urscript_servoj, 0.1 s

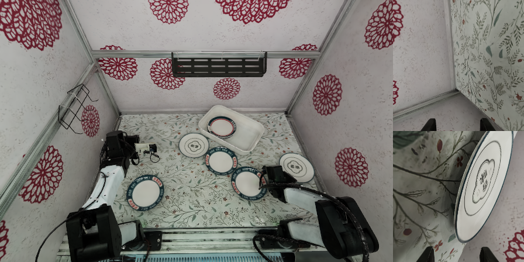R joints 7 74 17 -4 46 -47, 243 -394 44, 47 -67 -58, 42 -41 81, 37. L joints 11 73 46 -7 12 98, 383 335 193, 85 -8 -52, -52 5 -86, 37. Camera -132 63 881, 64 -1 -77, -1 -100 0
servoj([0.1265, 1.2841, 0.2936, -0.0659, 0.8041, -0.8124]) # right
rq_move(154) # right
servoj([0.1859, 1.2662, 0.8016, -0.1143, 0.2151, 1.7131]) # left
rq_move(155) # left

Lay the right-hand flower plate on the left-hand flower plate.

servoj([0.0781, 1.4435, 0.2698, 0.2274, 0.7466, -0.8835]) # right
rq_move(152) # right
rq_move(151) # left
